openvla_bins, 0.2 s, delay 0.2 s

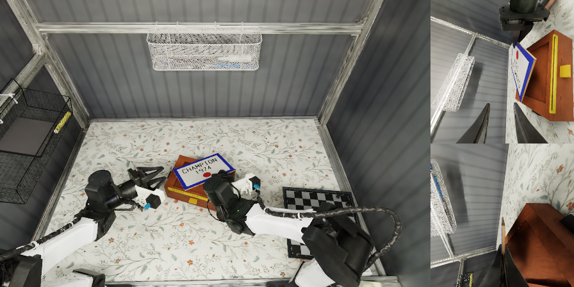R 25 102 855, -3 -49 87, 13 86 49, 4. L -175 99 802, 78 -39 49, 10 85 51, 39. Camera 882, 0 -63 -77

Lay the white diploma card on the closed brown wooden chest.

128 128 128 128 129 128 0 131 126 129 128 128 128 106
